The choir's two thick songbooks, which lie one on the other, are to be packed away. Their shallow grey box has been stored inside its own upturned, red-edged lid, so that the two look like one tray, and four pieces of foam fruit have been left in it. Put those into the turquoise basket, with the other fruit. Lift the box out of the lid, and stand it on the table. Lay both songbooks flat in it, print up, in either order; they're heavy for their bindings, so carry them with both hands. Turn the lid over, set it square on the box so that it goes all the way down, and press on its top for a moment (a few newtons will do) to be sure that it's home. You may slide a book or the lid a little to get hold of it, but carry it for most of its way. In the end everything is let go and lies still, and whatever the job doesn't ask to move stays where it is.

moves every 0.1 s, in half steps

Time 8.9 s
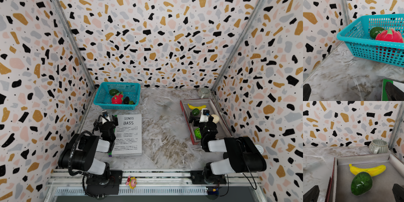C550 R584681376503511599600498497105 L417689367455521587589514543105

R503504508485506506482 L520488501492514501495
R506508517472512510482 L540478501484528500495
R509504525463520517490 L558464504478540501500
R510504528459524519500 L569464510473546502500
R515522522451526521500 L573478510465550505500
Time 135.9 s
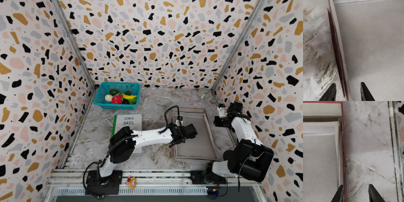C550 R614688359507589544600496493036 L541690338518584551597493476036

R502546484486492510500 L479518517500474518500
R506550485486494512500 L487514518500476516500
R504550484488494513500 L482518516500478518500
R502548486488494511500 L480518513500482518500
R498546488490494511500 L480516513502482516500
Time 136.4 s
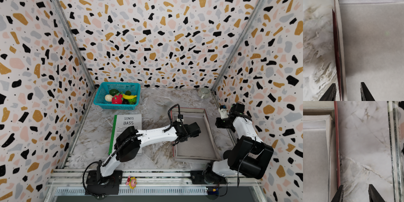C550 R618691358507591542600495493036 L542690340512585551599494486036

R496546487490494511500 L478516513502484516500
R496548485490496513500 L480516513502484516500
R496552485488496513500 L482516514502484516500
R490550484488496513500 L481516509502488516500
R486546486488496513500 L477516507502490516500
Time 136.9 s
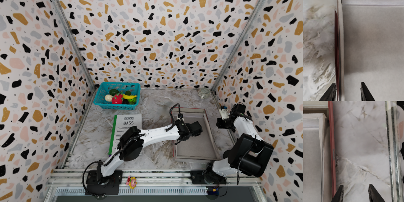C550 R620693358508591541600495493036 L543690341509586551599495491036

R484542486490496513500 L475516505502492516500
R484540484490496513500 L479514507502492514500
R484540484490496513500 L481514507504494515500
R484542484490496513500 L483514506502496512500
R484536486490496511500 L484510502501496510500
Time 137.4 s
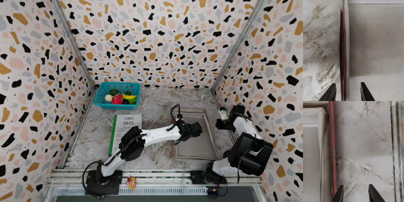C550 R619696357505592538600497494036 L541692342503586551600500494036

R487522490495496509500 L492502501
R492506497 L496498501
R496502497
R498502498
R498502498
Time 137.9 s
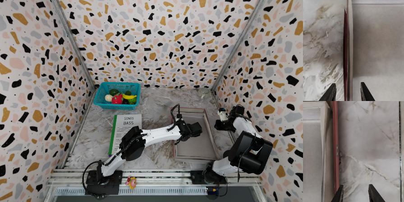C550 R618697357501592538600500496036 L540692342501586552600502495035

R499502496
R499502496
R499502496
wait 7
L502514498
L503528496
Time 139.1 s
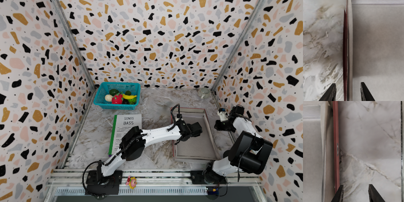C550 R618698356501593537600501496036 L540692342501585552600502495035

L501528496
L501532494
L503528494
L503532494
L503526494
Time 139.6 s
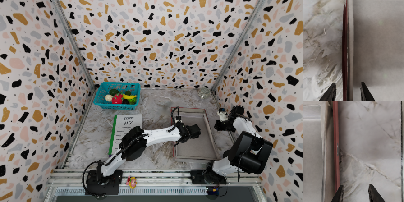C550 R618698356501593537600501496036 L540697342500586552600502495035

L505522495
L505522493
L501528492
L501530490
L501528492
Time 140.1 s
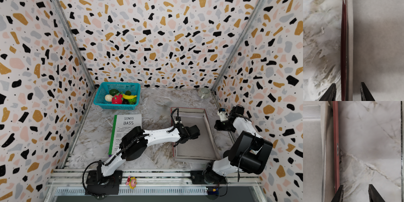C550 R618698356501593537600501496036 L540699342501585552600501495035

L503522492500502500465
L501520492500502500465
L501516492500502502485
L499516492500500502490
L499516492500500502490
L499516492500500502490
L497514494
L497514494
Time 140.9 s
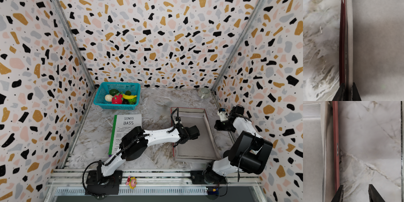C550 R618698356501593537600501496036 L540700342502585552600501495011

L497514494
L497514495
L497514495
L497514494
L497514494
L497514495
L497514494
L497514494
L497514495
L497514494
L497514494
L499496496506500501490
L500478498514500498490
L498458500519500497490
L494440503523500495490
L471430502519496497490
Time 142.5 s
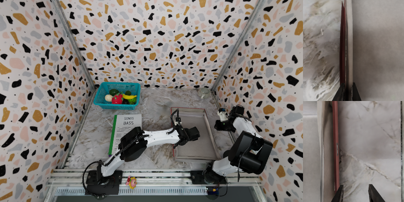C550 R618698356501593537600501496036 L540699342503583556600500495011

L451422501514494498490
L428428498512492498490
L414436494511490495490
L424442498511490493490
L427448502512486489490
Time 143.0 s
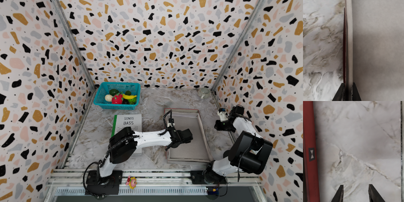C550 R618698356501593537600501496036 L526696338498582557600505497011

L426454506512484487490
L434456507512484487490
R486502502 L430454507512484489490
R473506502 L434456507512486489490
R467506504 L435460505510486489490
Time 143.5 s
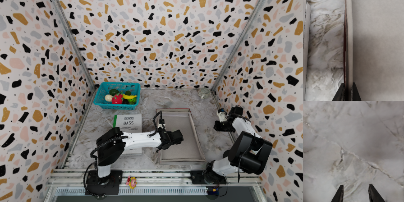C550 R616699355500594535600501496036 L511695336495582558600505503011

R477498507 L456460510510488489490
R484494512505504497500 L466460511510488487490
R486494512505504497500 L470464510512490489490
R482498512 L465466507510490489490
R484498510 L467464508509490491490
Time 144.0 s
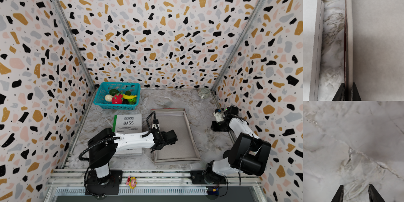C550 R612700355501594535600501496036 L504694336493581558600504506011

R489496509 L474464511509490491490
R490494511506502499500 L479466509509492491490
R490494511506502499500 L477468509509492491490
R490494511 L475468509509492491490
R490496511 L477468509509492491490
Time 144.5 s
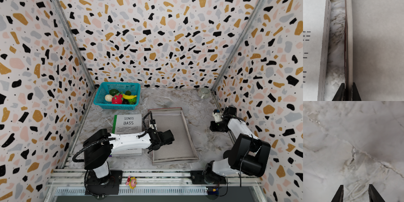C550 R610700355501594535600501495036 L500694335493581558600503508011

R492494511 L484468510509492491490
R494494511 L490468511509494493490
R497492510 L494468511509494493490
R499494510 L494468511509494493490
R499494510 L494468513509494493490
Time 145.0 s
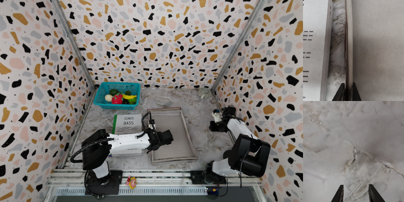C550 R609700355501594535600501495036 L499694335493581558600503509011

R499494510 L494468513509494493490
R499494508 L494470511509494493490
R499496506 L499478508507496495490
R499498504 L504488503
L506496501
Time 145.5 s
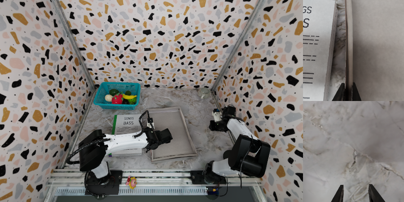C550 R609700356502593537600500494036 L498690336493579561599500512011

L506498501
L508498501
L506498501
L506498501
L506498501
L506498501
L506498501
L506498501
L504500499
L504500499
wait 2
R470500500500496500500 L494492499
